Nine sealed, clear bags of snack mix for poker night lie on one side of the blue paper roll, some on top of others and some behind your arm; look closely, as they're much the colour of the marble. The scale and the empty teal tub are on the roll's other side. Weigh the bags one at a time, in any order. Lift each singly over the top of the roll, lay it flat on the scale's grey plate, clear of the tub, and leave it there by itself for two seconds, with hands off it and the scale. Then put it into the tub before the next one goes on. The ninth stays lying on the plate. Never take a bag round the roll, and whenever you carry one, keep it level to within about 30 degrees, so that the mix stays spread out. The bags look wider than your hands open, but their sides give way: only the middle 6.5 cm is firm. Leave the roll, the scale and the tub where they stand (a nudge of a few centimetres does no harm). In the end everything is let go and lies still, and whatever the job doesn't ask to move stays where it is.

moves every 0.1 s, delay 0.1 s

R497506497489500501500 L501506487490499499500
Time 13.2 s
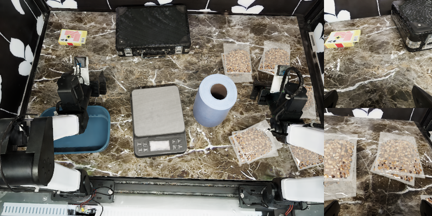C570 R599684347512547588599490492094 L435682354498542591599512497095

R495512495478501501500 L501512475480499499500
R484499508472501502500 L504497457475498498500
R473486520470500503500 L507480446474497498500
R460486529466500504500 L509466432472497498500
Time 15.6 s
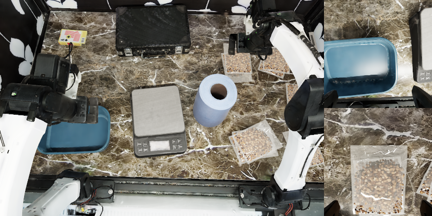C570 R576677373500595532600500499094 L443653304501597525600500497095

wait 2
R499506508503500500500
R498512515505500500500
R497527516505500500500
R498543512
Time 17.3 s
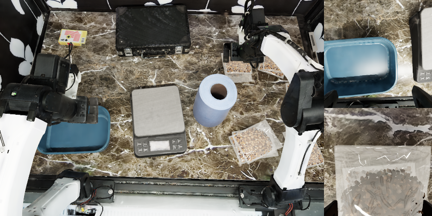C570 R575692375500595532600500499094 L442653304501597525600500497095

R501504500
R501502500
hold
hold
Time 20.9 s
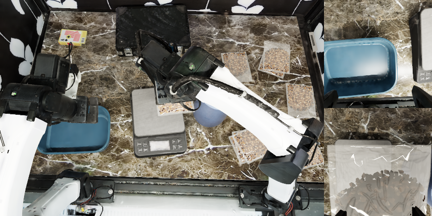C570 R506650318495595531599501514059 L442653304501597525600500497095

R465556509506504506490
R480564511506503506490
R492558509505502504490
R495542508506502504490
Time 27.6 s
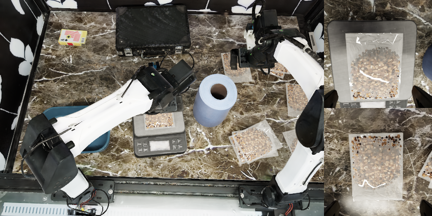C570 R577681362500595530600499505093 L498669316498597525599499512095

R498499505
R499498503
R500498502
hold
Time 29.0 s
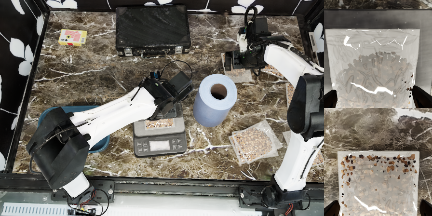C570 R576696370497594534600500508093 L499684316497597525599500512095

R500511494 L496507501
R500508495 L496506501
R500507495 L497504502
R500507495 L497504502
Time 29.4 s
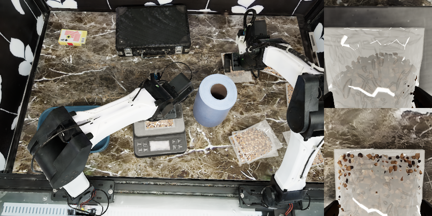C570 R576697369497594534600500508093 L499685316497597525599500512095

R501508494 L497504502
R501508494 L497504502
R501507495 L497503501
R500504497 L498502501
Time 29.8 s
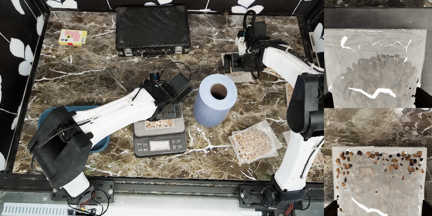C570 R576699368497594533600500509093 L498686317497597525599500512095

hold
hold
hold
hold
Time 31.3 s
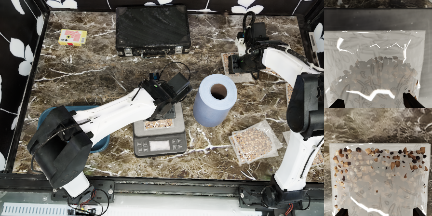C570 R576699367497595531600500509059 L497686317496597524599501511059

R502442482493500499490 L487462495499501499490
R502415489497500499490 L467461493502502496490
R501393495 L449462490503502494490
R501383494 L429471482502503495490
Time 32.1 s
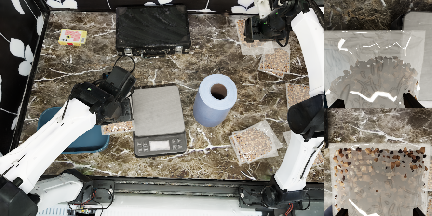C570 R576650368497594535600500509059 L462674309498597522599499515059

R463470440503501499490 L431499485504513496490
R458480423503502499490 L427504491507515499490
R459477420506503500490 L424508496509516502490
R459479425508505501490 L430520501510517505490
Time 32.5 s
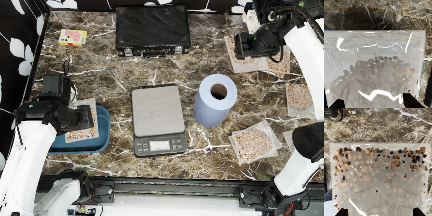C570 R563646346498596528599498514059 L433675303499597523598496519059

R458485428507506500490 L437529507511518508490
R446492443506507501490 L462538510508518507490
R436496455505508501490 L481541512507515506490
R428499473504509502490 L495532512506512504490
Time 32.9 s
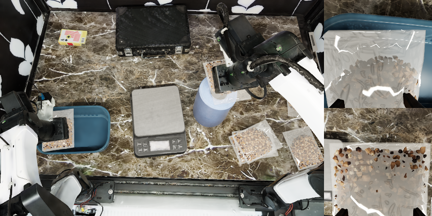C570 R544644322498595530598496518059 L415688298498597523599499513059

R424503487502510501490 L499523511505508502490
R415505504504510504490 L500512511505505501490
R410507510507509507490 L501507509504503500490
R421524511508508509490 L501502508504502500490
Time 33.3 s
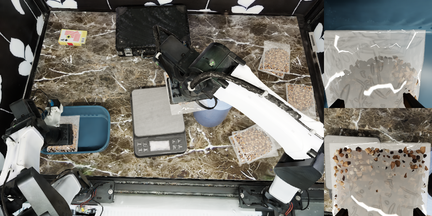C570 R514647319497595530599498517059 L415697297499598521600500506059

R434539510508507510490 L501499508504502499490
R462555509506506507490 L501499507504502499514
R477564511506506507490 L501499507504502499513
R490560508505504504490 L502489507504502499509
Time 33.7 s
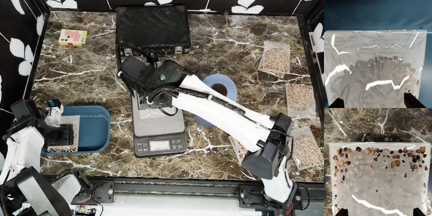C570 R496665319494595531599501514059 L415698297499598522600500505066

R494547507505503504490 L501479507503501499500
R493524508506503505490 L501451507503501499500
R496516506505503503490 L499426508504501500500
R499508505504502501490 L501416506504501500500
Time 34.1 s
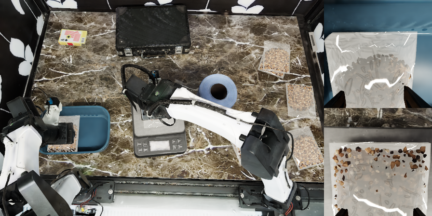C570 R498684318497596529599499513059 L415691299499597523600500504071

R502506503503502499490 L506421498
R502502503503502499490 L511446490496501495500
R502501503503502499490 L512464489495501495500
R502500503503502499490 L512481490496501495500
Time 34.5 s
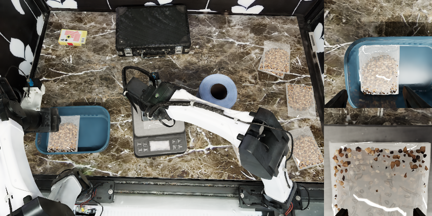C570 R498686318497595530599500513059 L413667302496596528600503504071

R502500503503502499490 L509488493497500496500
R502500503503502499490 L506491497
R502500503503502499490 L504491501
R502499502503502499490 L502492503
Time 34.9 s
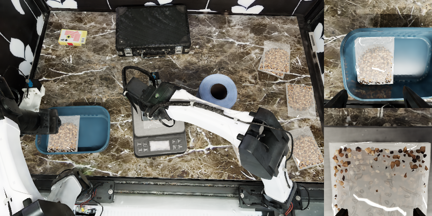C570 R498687319497595530599499512059 L415665299499597523600500504071

L501492503
L501492504
L501492504
L501493504
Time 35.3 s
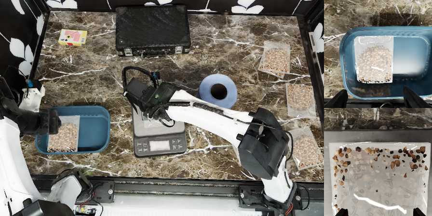C570 R498687319498595533599498510059 L415664299499597523600500504071

L501496503
L501498501
L501499501
hold
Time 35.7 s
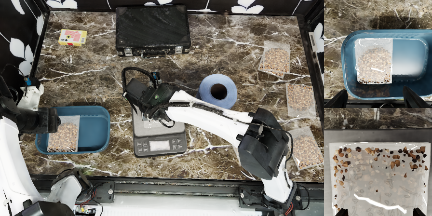C570 R498687319498594533599498510059 L415663299500597525600499504071

hold
hold
hold
R500500500499500500536
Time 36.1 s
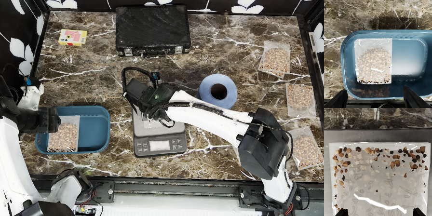C570 R498687319498594533599498510059 L415663299500597525600499504071

R500501500499500500536
R504493497499500499523
R509487494498500497500
R513466492498500497500
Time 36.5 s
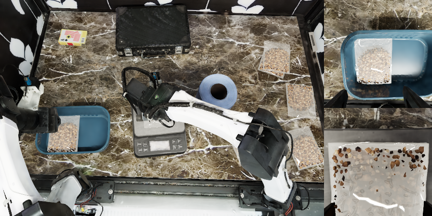C570 R499687319499595532599497510093 L415663300500597525600499504071

R514444492499500497500
R509418495501500501500 L504501501500500502524
R507403496503501504500 L509502503499499503524
R513404499502502504500 L526503508500498505513
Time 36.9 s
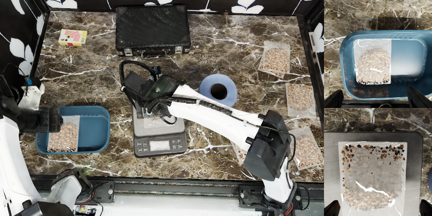C570 R499672318500595532599497511093 L417663300500597525600499503088

R520413500501502503500 L539504512501495506500
R536432514501503503500 L558505516503493505500
R548453527502503503500 L566508519504489503500
R567480538499504499500 L571510520503486501500
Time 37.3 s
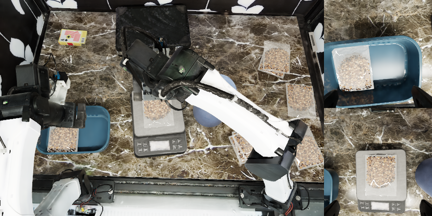C570 R501642321490591539599507509093 L435662305500597526600502494094

R574485540499502500500 L571512522503483499500
R576487536498500500500 L571511523502482499500
R573489534498498500500 L573505527505483499500
R570492533497497500500 L573502527506484499500
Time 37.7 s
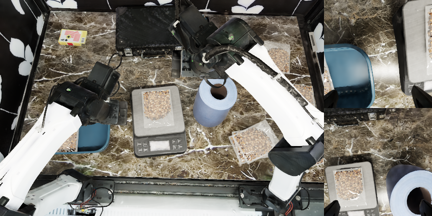C570 R528640334498593537600503499093 L463667308500598522600501495094

R569496533496497500500 L572503526505485500500
R569497535497497501500 L560504522504487500500
R569497535498497501500 L550504519503488501500
R567499540500497502500 L532503514503490501500
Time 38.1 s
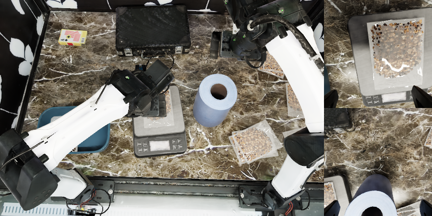C570 R554639346502594534600501492093 L489669313500598522600499502094

R565504546502497502500 L521502511503492502500
R563519550503497501500 L508502507502493503500
R562529553505497501500 L502502506502495503500
R557541550505496501500 L497502505502496504500
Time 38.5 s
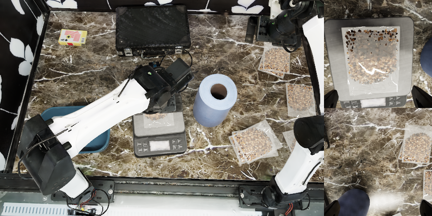C570 R580641359504594535599500487093 L499669316501597523600496508094

R554550547505497501500 L494502503502497504500
R551558541503497502500 L494502503502498504500
R549560538502498502500 L493502502502499504500
R543553532502498502500 L493503503502499505500
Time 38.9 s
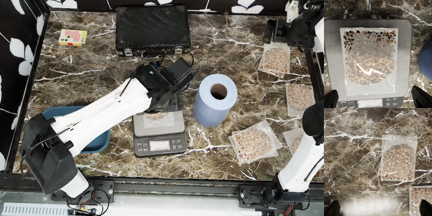C570 R600658368507594533599498484093 L500669316502597523599496511094

R537546526501498502500 L493503502501499505500
R525533518501498502500 L494503501501500504500
R516524514501498502500 L495502501
R509515509501498503500 L497501500
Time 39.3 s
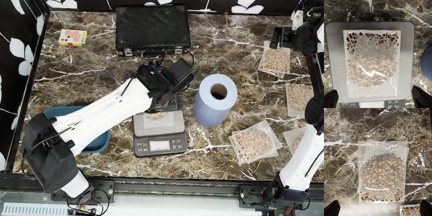C570 R612672373508595531598497481093 L499669317499597525599498511094

R505512507501498503500 L498501500
R504509505500498503500 L498501499
R503508505501498503500 L499501499
R502507505500498503500 L499501499
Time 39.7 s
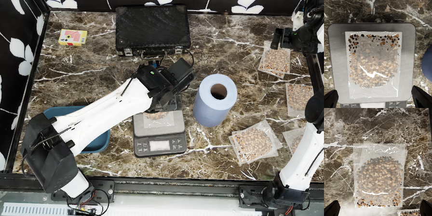C570 R614674374508595531598497482093 L498669317498597526599499511094

R501506505501498503500 L499502499
R501506505501498503500
R501505504501499503500
R502504504501499503500
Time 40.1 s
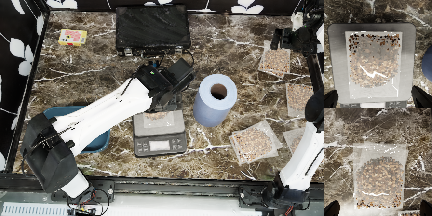C570 R614675374508595531598498482093 L498669317498597526599499511094

R501503503
R500500503
R499498502
R499497502
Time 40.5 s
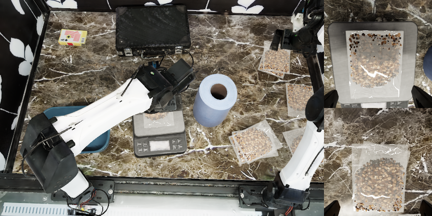C570 R614676375505595531599500483093 L498669317498597525599500511094

R499497501
R500498501
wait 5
R501506507503500499500 L506506506502500498500
R503512515506500498500 L511513513504500495500
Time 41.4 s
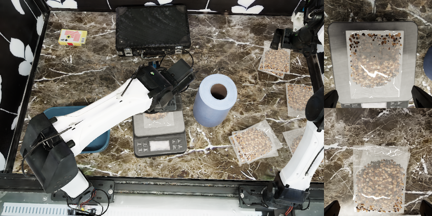C570 R614676376505595532599501483093 L498670317497597525599500511094

R503529515505501499500 L510528514504500496500
R503546510 L510540514503500496500
R501549501498501500500 L505539509501500499500
R500544496496501500500 L502532506500500500500
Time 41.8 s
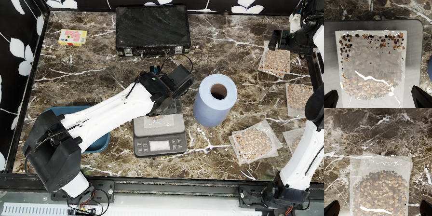C570 R615683379506593536599500483093 L499679318498597526599499510094

R499528494497501500500 L501518505500500499500
R500517494497501500500 L500511504500500499500
R500511495 L500507504
R500509495 L501505503
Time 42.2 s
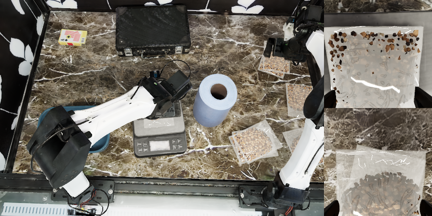C570 R615691378505594533599500483093 L498685318497597524600500510094

R500509495 L502504503
R500509495 L501503503
R500509495 L501503503
R500509495 L501503503
R500509495 L501503503
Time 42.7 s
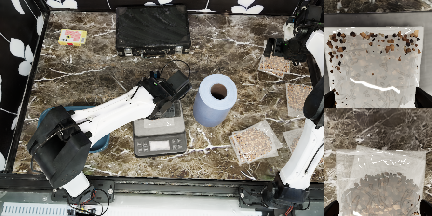C570 R615691378505594533599500483093 L498685318498597525600500509094

R500507496 L501502502
R500504498
hold
hold
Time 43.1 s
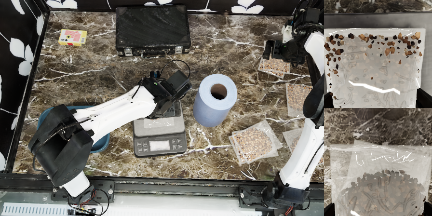C570 R615693377505595531599501483093 L498686318498597524600500510094

hold
R500499500500501500460 L500499500500500500460
R500499500500500500460 L500499500500500500460
R500499500500500500471 L500499501500500500471
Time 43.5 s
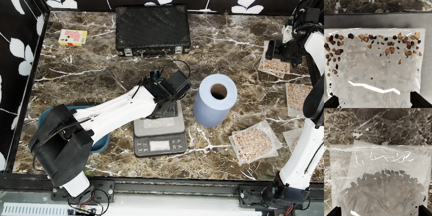C570 R615693377505595531598501482067 L498686318498597524600500510068

R500499500500500500486 L500499500500500500486
R500499500500500500487 L500499500501500500487
R500499500500500500487 L500499500501500500487
R500499500500500500487 L500499500500500500487
R498494492497500500490 L495491496498500503490
R497488484493500501490 L490482491496500505490
R496466480492500501490 L483466488496500504490
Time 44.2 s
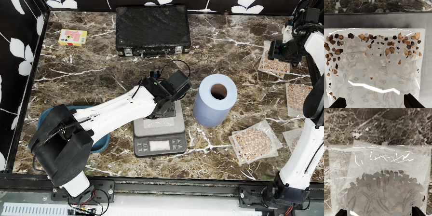C570 R615693376505595531598501482059 L498686318497597524600501510060

R495443479492500501490 L476453487498501502490
R488419480496499500490 L456447482500502499490
R482405477 L440443478501502496490
R471402469500498499490 L425455472501503496490
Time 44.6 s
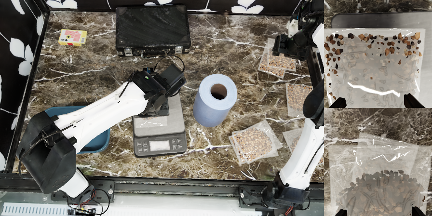C570 R614681373504597524598501482059 L490675315496598522599502510060

R464400465502497498490 L419473465499505497490
R453412460506496498490 L419490465500507498490
R447425458509497498490 L423498468501509497490
R440450447507497498490 L432507481506510498490
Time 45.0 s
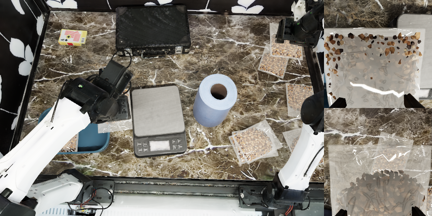C570 R602655367505596528599499486059 L461666308499597523599498513059

R437468444506497499490 L440516493510512500490
R438482439504498499490 L460538501510513502490
R440486441504499499490 L475553508510513503490
R441486442505500499490 L491556510508513503490
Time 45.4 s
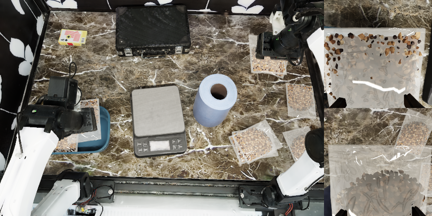C570 R579648347504596528600498494059 L439675301498597525599498513059

R441485443506500499490 L497550514509510501490
R439486446506501500490 L500535515508506500490
R438488448506501501490 L501526511506504500490
R435491457504502501490 L502515508505503500490
